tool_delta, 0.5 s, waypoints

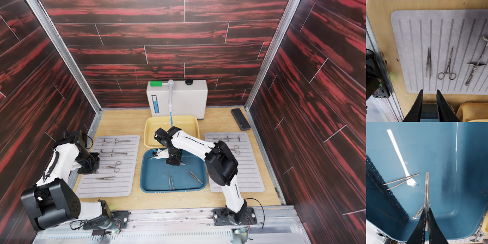R -42 803 375, 4 100 -3, 20 2 98, 4. L -441 768 318, 0 100 -2, -4 2 100, 23. Camera 894, 0 77 63, 100 0 0

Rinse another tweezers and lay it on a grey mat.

R499499473499504500496 L499500500499500500501
